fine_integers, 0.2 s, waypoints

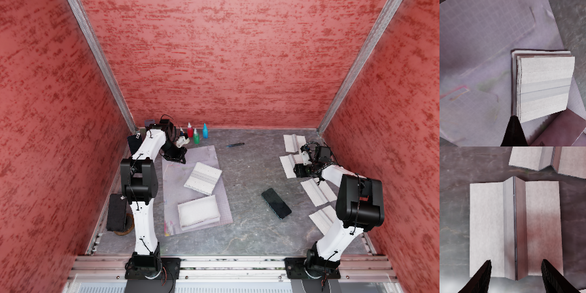R 426 -360 42, 54 8 -84, 14 -99 0, 52. L 437 227 93, 4 -39 -92, -36 -86 35, 0. Camera -118 62 891, 63 -1 -77, 0 -100 1
42580,-36013,4199,-29654,-2099,-8879,5189,43688,22652,9318,27043,-4873,1600,0

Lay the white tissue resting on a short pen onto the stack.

42997,-35830,2523,-29536,-2368,-8938,5276,43692,22652,9321,27057,-4887,1613,0
